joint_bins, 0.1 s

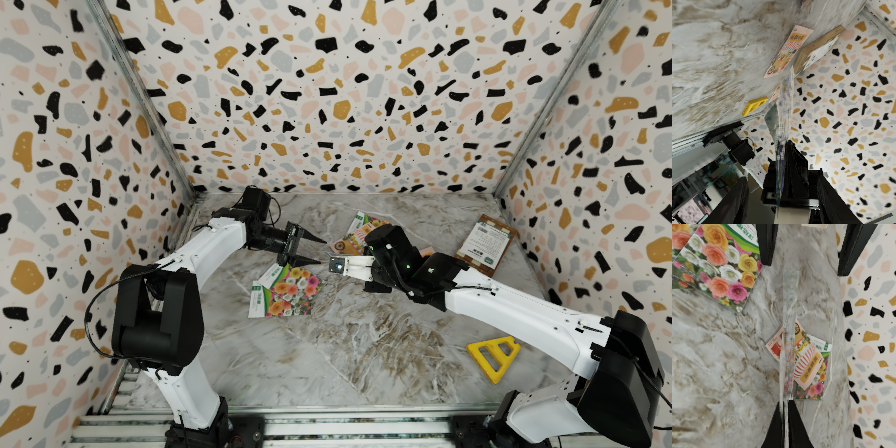R joints 45 90 70 -26 11 -49, 325 -15 191, 61 35 -71, 78 -12 61, 4. L joints -10 105 80 -44 64 -68, 356 92 198, 0 -91 -41, 71 -29 64, 48. Camera -55 61 795, 64 -2 -77, -1 -100 1

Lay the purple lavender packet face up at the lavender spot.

128 128 128 128 128 128 0 126 128 125 134 127 124 120
